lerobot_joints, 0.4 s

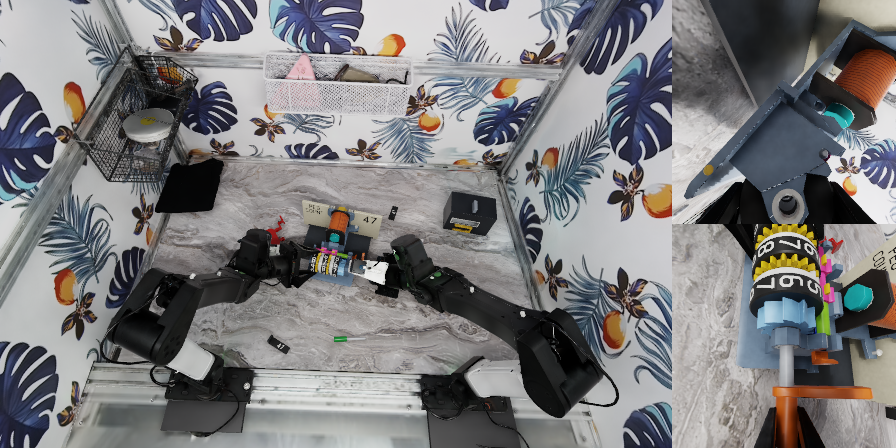R joints 35 76 39 -9 -13 -48, 269 -74 108, 42 56 -71, 90 -18 39, 14. L joints -22 88 29 25 38 -99, 299 75 102, 39 -81 -43, 63 -11 77, 57. Camera -144 17 936, 56 0 -83, 3 -100 2
{"right_j1.pos": 34.7, "right_j2.pos": 76.4, "right_j3.pos": 38.9, "right_j4.pos": -9.3, "right_j5.pos": -12.7, "right_j6.pos": -47.9, "right_grip.pos": 15, "left_j1.pos": -21.8, "left_j2.pos": 87.6, "left_j3.pos": 29.3, "left_j4.pos": 25.5, "left_j5.pos": 38.0, "left_j6.pos": -99.4, "left_grip.pos": 61}

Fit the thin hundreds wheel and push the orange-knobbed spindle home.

{"right_j1.pos": 34.7, "right_j2.pos": 77.3, "right_j3.pos": 39.1, "right_j4.pos": -8.3, "right_j5.pos": -13.5, "right_j6.pos": -46.7, "right_grip.pos": 0, "left_j1.pos": -21.8, "left_j2.pos": 87.7, "left_j3.pos": 29.3, "left_j4.pos": 25.4, "left_j5.pos": 37.7, "left_j6.pos": -99.4, "left_grip.pos": 45}
